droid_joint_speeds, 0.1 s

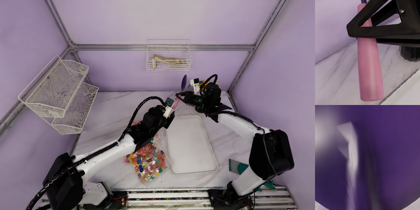R joints 13 99 71 11 -40 43, 455 -71 257, 54 81 -22, 38 -48 -79, 21. L joints -46 85 61 6 -14 7, 352 -7 261, 81 -50 -31, -57 -80 -18, 50. Camera -54 58 795, 64 -1 -77, -1 -100 1

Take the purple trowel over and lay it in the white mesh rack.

[0.00, 0.00, 0.00, 0.00, 0.00, 0.00, 1.00, 0.00, 0.28, 0.06, 0.18, 0.00, -0.14, 0.45]
